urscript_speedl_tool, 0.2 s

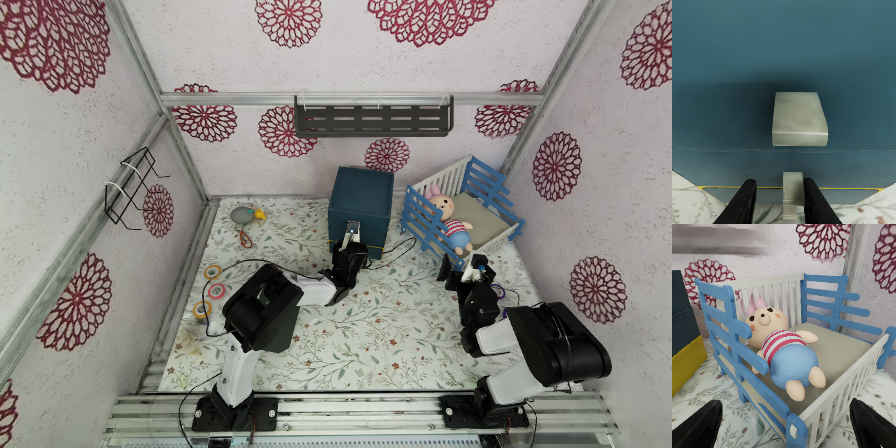R 368 739 478, 14 4 99, 99 1 -14, 94. L 54 770 567, 15 33 93, 99 1 -17, 34. Camera 882, 0 77 64, 100 0 0

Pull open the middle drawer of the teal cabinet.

speedl(in_tool([0.000, 0.000, 0.000, 0.00, 0.00, 0.00]), a=5) # right
rq_move(0) # right
speedl(in_tool([0.000, -0.002, 0.007, 0.00, 0.00, 0.00]), a=5) # left
rq_move(160) # left
